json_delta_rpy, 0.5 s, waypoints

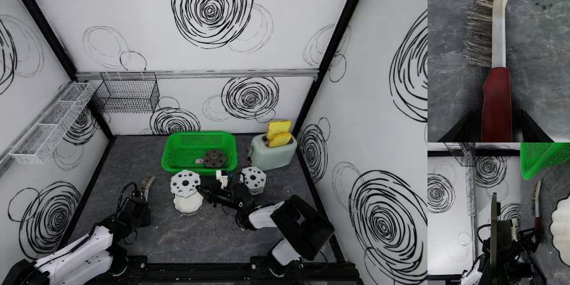R 240 1 182, 36 93 0, -2 1 -100, 6. L 200 266 14, 57 6 -82, 11 -99 0, 56. Camera -148 -69 882, 67 1 -74, 0 -100 -1

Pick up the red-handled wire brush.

{"right": {"rotation": {"roll": 0.0, "pitch": 0.0, "yaw": -0.1}, "grip": 0.00}, "left": {"position": {"x": 0.5, "y": -0.3, "z": 0.0}, "rotation": {"roll": -0.3, "pitch": 0.1, "yaw": -0.1}, "grip": 0.00}}
